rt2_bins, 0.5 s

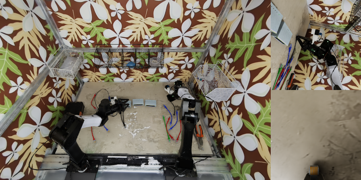R 545 -326 15, 33 19 -93, 49 -87 0, 11. L 391 42 172, 60 -78 -17, 27 0 96, 41. Camera -97 -48 886, 65 4 -76, 4 -100 -2

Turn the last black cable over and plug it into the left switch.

0 119 144 170 129 130 129 255 128 128 128 128 128 128 145
